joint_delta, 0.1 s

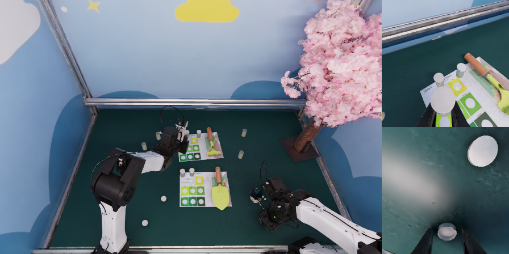R joints 22 63 25 -47 -1 -13, 140 -244 15, 8 5 -100, 55 -84 0, 37. L joints -24 114 61 25 -1 2, 490 87 96, 82 -35 -46, -41 -91 -4, 19. Camera -129 64 895, 65 -1 -76, 0 -100 1

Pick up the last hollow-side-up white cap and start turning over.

R500500500500500500501 L500586523602515478486
